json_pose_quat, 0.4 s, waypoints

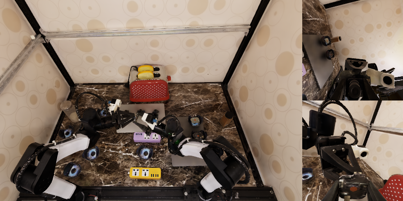R 296 -2 242, 44 89 12, 85 -46 26, 42. L 308 24 240, 19 -98 1, -19 -3 98, 27. Camera -110 -72 903, 61 0 -79, -4 -100 -3
{"right": {"position": [0.296, -0.002, 0.242], "rotation": [0.306, -0.512, -0.419, -0.684], "gripper": 0.042}, "left": {"position": [0.308, 0.024, 0.240], "rotation": [0.696, 0.705, -0.002, 0.136], "gripper": 0.027}}

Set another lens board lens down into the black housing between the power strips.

{"right": {"position": [0.294, -0.005, 0.240], "rotation": [0.308, -0.518, -0.419, -0.679], "gripper": 0.032}, "left": {"position": [0.308, 0.051, 0.239], "rotation": [0.695, 0.706, 0.000, 0.136], "gripper": 0.092}}
